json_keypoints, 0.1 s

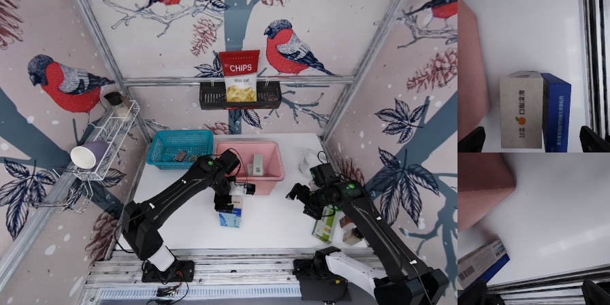R 201 -214 185, 26 31 -91, -51 -76 -41, 86. L 215 51 196, -2 -32 -95, -99 11 -1, 86. Camera -122 61 886, 65 0 -76, -1 -100 0
{"right": {"points": [169.7, -251.9, 294.3, 227.7, -174.0, 206.1, 173.8, -254.4, 163.2]}, "left": {"points": [217.6, 89.3, 309.9, 162.0, 56.4, 195.6, 267.8, 45.0, 197.0]}}

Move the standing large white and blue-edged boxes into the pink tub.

{"right": {"points": [169.8, -252.2, 294.3, 228.0, -174.1, 206.2, 173.8, -255.1, 163.1]}, "left": {"points": [218.3, 87.4, 302.7, 162.0, 54.4, 188.8, 267.9, 41.5, 190.2]}}
